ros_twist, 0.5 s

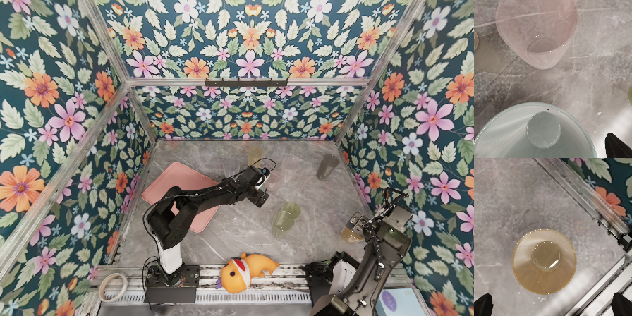R 122 -418 159, 37 -34 -87, -68 -73 0, 93. L 322 -34 104, 42 -45 -79, -74 -68 0, 93. Camera -119 63 888, 63 0 -78, -1 -100 0

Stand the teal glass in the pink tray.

right_twist: {linear: {x: 0.000, y: 0.000, z: 0.000}, angular: {x: 0.00, y: 0.00, z: 0.00}}
right_gripper: {position: 0.093}
left_twist: {linear: {x: 0.001, y: 0.000, z: 0.001}, angular: {x: 0.01, y: -0.01, z: -0.01}}
left_gripper: {position: 0.076}
